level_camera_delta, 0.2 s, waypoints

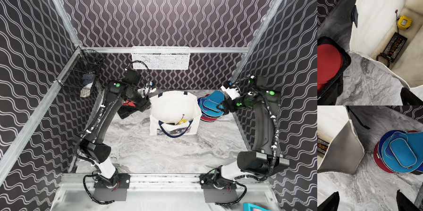R 357 568 451, -31 80 51, 87 2 49, 74. L -78 575 473, 35 85 39, 59 12 -80, 84. Camera 883, 0 79 62, 100 0 0

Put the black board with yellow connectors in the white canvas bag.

R500500500500500500501 L446486492503479476501
